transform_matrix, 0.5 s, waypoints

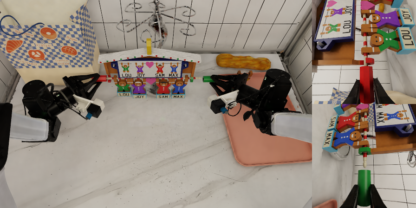R 469 -190 152, 67 72 -19, 26 1 97, 20. L 479 187 146, 68 -74 -2, -4 -1 -100, 20. Camera 4 5 714, 56 -1 -83, -1 -100 1
right matrix: -0.699 0.258 0.667 0.469 0.692 0.011 0.722 -0.190 0.179 0.966 -0.186 0.152; gripper: 0.020
left matrix: -0.734 -0.039 0.678 0.479 -0.678 -0.012 -0.735 0.187 0.037 -0.999 -0.018 0.146; gripper: 0.020

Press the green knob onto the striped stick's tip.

right matrix: -0.685 0.252 0.684 0.472 0.707 0.002 0.707 -0.186 0.177 0.968 -0.179 0.153; gripper: 0.000
left matrix: -0.733 -0.041 0.679 0.480 -0.679 -0.009 -0.734 0.187 0.036 -0.999 -0.022 0.145; gripper: 0.000
